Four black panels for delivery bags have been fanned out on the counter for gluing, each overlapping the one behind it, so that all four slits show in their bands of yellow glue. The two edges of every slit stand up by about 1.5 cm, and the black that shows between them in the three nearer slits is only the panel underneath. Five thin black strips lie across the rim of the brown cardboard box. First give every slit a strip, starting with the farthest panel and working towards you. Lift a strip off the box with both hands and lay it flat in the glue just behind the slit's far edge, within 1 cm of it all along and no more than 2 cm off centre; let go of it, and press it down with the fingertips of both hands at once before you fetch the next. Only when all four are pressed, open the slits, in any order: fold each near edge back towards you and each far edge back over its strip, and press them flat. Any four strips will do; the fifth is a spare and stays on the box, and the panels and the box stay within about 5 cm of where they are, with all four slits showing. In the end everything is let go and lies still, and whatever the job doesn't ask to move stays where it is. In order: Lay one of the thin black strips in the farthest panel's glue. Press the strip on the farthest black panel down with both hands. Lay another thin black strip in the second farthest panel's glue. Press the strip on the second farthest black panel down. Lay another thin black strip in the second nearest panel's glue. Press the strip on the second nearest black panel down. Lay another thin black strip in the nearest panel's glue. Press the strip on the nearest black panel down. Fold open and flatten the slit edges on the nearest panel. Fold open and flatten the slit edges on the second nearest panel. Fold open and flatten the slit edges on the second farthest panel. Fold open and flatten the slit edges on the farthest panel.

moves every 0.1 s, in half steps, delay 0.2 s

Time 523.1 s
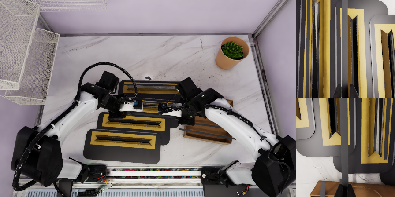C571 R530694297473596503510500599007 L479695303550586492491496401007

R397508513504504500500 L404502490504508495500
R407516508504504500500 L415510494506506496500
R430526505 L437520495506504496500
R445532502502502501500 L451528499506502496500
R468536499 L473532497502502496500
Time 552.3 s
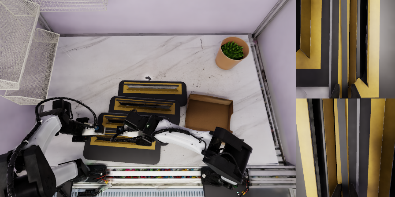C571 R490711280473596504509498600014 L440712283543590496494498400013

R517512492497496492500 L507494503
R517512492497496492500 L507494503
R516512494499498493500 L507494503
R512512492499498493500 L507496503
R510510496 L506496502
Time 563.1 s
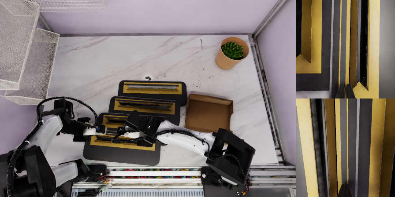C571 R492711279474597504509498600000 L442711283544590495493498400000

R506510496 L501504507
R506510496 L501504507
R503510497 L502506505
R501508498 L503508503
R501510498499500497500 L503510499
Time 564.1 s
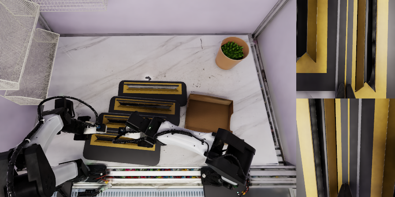C571 R493712279474597504509498600000 L442712285544590497494499400000

R523546486493500486500 L509518469488500497500
R525548487493500486500 L509518469488500497500
R525546487493500486500 L509518469488500497500
R525546487493500486500 L508518466488500497500
R525546487493500486500 L509518469488502497500
R525546487493500486500 L510518467488502497500
R525546487493500486500 L507518468488502497500
R525548487493500486500 L507518468488502497500
R525548487493500486500 L509518469488502497500
R525548487493500486500 L510518467488502497500
R517536490494500489500 L506510476492502499500
R512524492495500491500 L504504486496502498500
R504506495497500497500 L502492496500502500500
R498490499500500500500 L499480508506502501500
R498478499 L499468506
R501468498 L499458502502500501500
R490454502501500503500 L503454499501500498500
R479446508503500508500 L503456499501500498500
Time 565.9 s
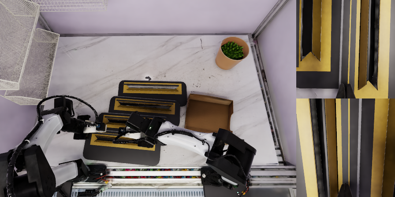C571 R493711278474597504509498600000 L442710287543590500494502400000

R469456506506502518500 L512468497501502494500
R467468501508504523500 L519478495498502490500
R471482487508504527500 L532486492495502485500
R474492474506504531500 L539488490495502481500
R481498468506502527500 L538492492495502481500
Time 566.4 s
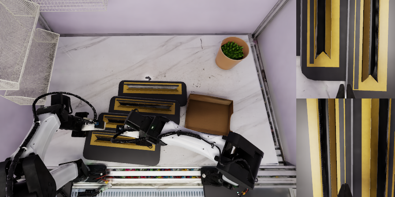C571 R490703279465593508509495599000 L443704288544590501493505400000

R483498469503502523500 L535498493494504482500
R480500481503502519500 L527506494495502487500
R482506490501504513500 L519510495498502490500
R486512496501504509500 L510514496499500493500
R488514497499504506500 L510518491497500492500
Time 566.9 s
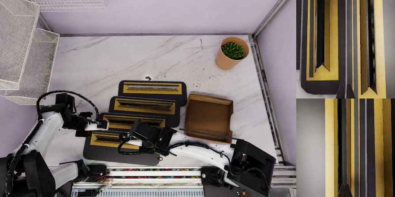C571 R490705273456589510509493599000 L447704288550587499491504400000

R493514497 L510518487494500493500
R494514498497502501500 L508514486494500493500
R494512498 L507508488496500494500
R494510498 L507506488496500494500
R494510498 L507506488496500494500
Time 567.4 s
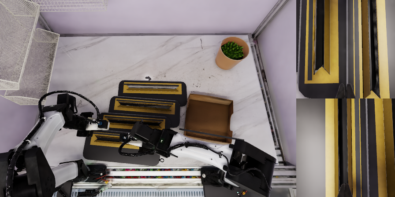C571 R489706273454588511510493599000 L448706288550586498491503400000

R494510498 L508506486496500494500
R494510498 L508504486496500494500
R496512498 L507504490
R497508497 L504500495
R496502498
R496498498
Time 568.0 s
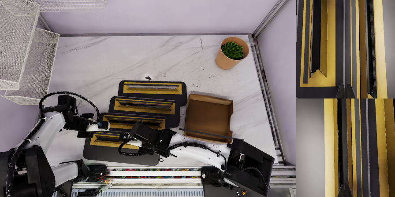C571 R489707273454588511511493599000 L449707287552585497491502400000

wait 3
L499508502502500501500
R496500500 L499514508506500501500
R496502498 L498518504504500502500
R499504497 L498518504502500501500
L498514506
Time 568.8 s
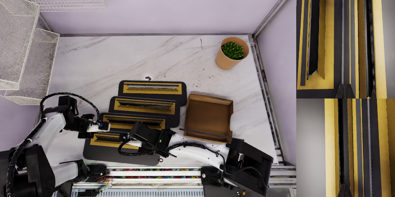C571 R489708273454588510511494599000 L449708286553585497491501400000

L499512508
R503504499 L499510506
R503504499 L498508504
R503506499 L498506504
R503506499 L498504506
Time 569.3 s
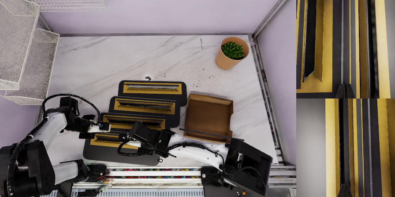C571 R488707273453588511511494599000 L449711286553585496491501400000

R504508500 L498504506
R504510500 L498504504
R503510499 L498504504
R504512500500500500500 L498506504
R505516498 L498506504
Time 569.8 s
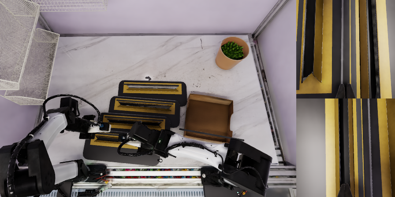C571 R488708273453588511511494599000 L449711286553585497491502400000

R507518499 L499506502
R505514498 L500508500
R505510498 L500510496
R504506500 L501510494498500499500
R504504500 L500508496
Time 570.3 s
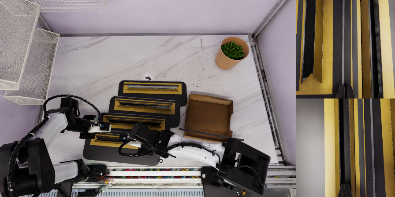C571 R488710273453588511511494599000 L449713286553585497491502400000

R504504500 L498508495
R505504498 L496508494
R504504500 L496508494
R503504499 L496508494
L496508494
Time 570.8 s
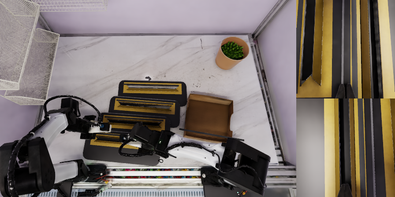C571 R488710272453588511511494599000 L450713286554584497492502400000

L494508493
L493508495
L493508495496502505500
R500500500501500498539 L493508495496502505500
R502500501501500498539 L493508495496500505500
R502500501501500498524 L492508494497500507500
L492508494497500507500
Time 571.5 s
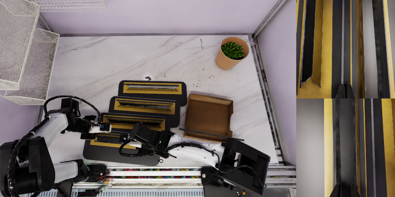C571 R488711272453588511511494599039 L450713286556583497491502400000

L492508494497500507500
L491508496497500507500
R500502500 L491508496497500507500
R497502501 L491508496497500507500
R497506501 L493506497498500506500
R498506499 L493506495498500506500
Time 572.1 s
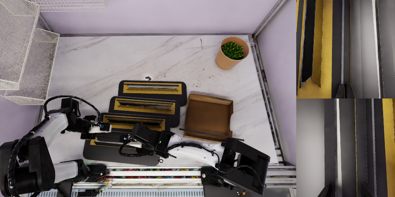C571 R489711272454588510510494599039 L450713286556583497491502400000

R500508500 L493506495498500506500
R503514499500500500500 L493508495498500506500
R510524496498500495500 L491508496498500506500
R518536493497500492500 L491508496497500507500
R520538493498502490500 L493508495497500507500
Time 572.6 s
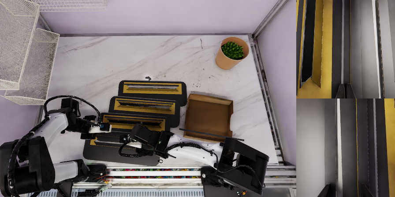C571 R488711272453588511510494599039 L450713286556583497491502400000

R524538495498502488500 L493506495498500506500
R527538498504502486500 L491506496498500506500
R529538499508504486500 L491506496498500506500
R530538491506502485500 L493506495498500506500
R532538485504500484500 L493506495498500506500
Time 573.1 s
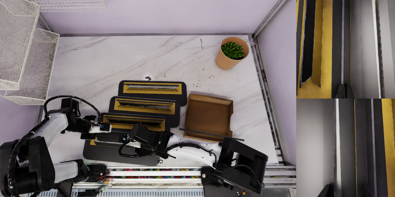C571 R487712273451586513510491599039 L450713286556583497491502400000

R536538487503500484500 L493506495498500506500
R538540488499502482500 L493508495497500507500
R540540489497502481500 L492508494497500507500
R540540489498502480500 L491506496498500506500
R540540489498502480500 L491506496498500506500
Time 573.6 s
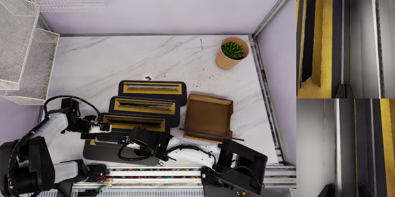C571 R486711273450585515510488599039 L450713286556583497491502400000

R540540489497502481500 L493506495498500506500
R540540489497502481500 L493506495498500506500
R540540489497500481500 L493506495498500506500
R540540489497500481500 L493506495498500506500
R540540489497500481500 L493508495497500507500
R535530484493500482500 L491502501499500506500
R529522482489498485500 L491496507501500507500
R524506489488498488500 L488486512506500507500
R516490498488500493500 L490478519508500508500
R518482499488500493500 L489466515506500507500
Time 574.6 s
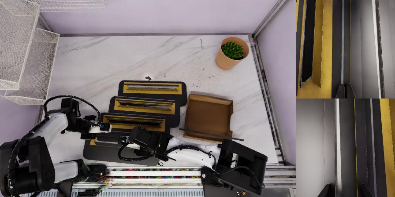C571 R486711272451586515510489599039 L450713286556583497491502400000

R515470500492500494500 L493454512504500506500
R508456501496500498500 L496442520506498502500
R499444502498498504500 L498440530511496500500
R502444516499494508500 L508450547509494499500
R507450529499490508500 L518460560505490498500
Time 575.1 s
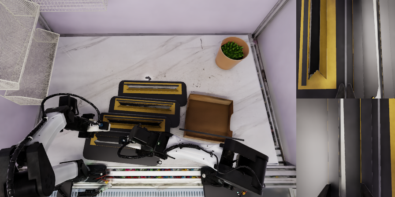C571 R489710271456590510509494599039 L448708289551586500491505401000

R529462560499490506500 L538470575499492497500
R541468583500488504500 L554478584495492496500
R543468599503492508461 L557484585495494496500
R538466601505494509461 L556484583498494495500
R522476570505494509485 L542488564502494494500
